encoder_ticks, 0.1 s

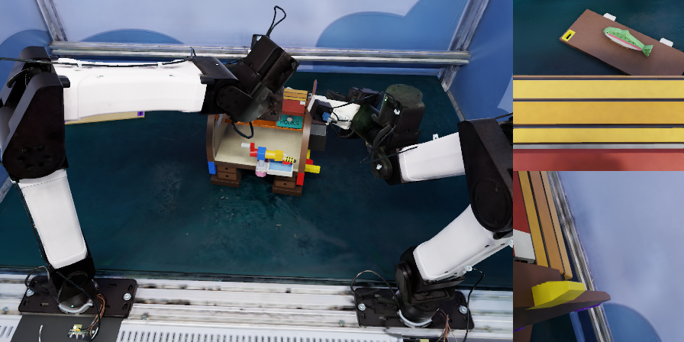R joints 11 78 26 50 -20 -68, 373 -170 198, 85 52 -7, 26 -31 91, 0. L joints -56 99 81 -26 -38 -32, 341 -18 208, 81 -11 -57, -14 -99 0, 40. Camera -296 -34 686, 67 3 -74, 4 -100 0
2178,2941,2342,2619,1818,1278,0,1416,3176,2973,1747,1615,1686,40

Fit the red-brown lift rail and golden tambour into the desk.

2178,2941,2342,2619,1818,1278,0,1403,3160,2933,1815,1583,1691,0
